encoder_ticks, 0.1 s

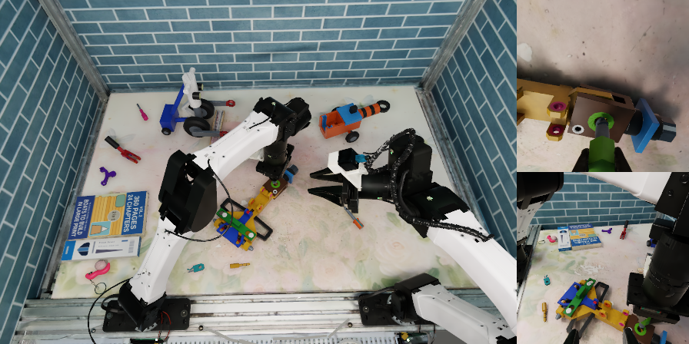R joints 17 58 41 -13 -56 -29, 220 -87 245, 21 94 -27, 98 -20 6, 32. L joints -43 135 127 -80 1 -107, 337 -14 83, 0 -3 -100, 90 -44 1, 19. Camera -100 31 833, 51 0 -86, -2 -100 -1
2246,2702,2512,1905,1408,1721,32,1561,3589,3492,1140,2059,834,19

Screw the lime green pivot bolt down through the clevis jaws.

2246,2702,2512,1905,1408,1721,32,1561,3590,3465,1163,2063,831,5
